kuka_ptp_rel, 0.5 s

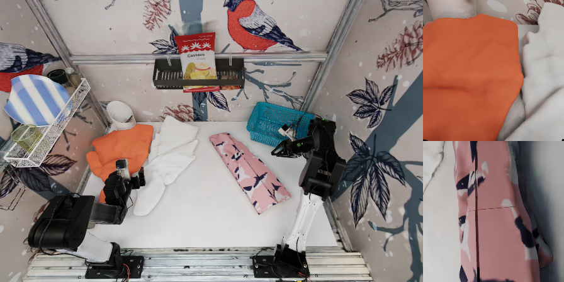R joints -23 133 121 -92 -47 -44, 423 -350 131, 13 73 -67, 30 -67 -68, 44. L joints -1 89 14 58 -5 -1, 367 313 86, 95 7 -30, 7 -100 -2, 90. Camera -120 -56 879, 64 0 -77, 0 -100 -1

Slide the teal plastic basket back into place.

R: PTP_REL {A1 4.35, A2 -0.83, A3 7.33, A4 4.21, A5 11.32, A6 -4.90}
R: GRIP(44.5)
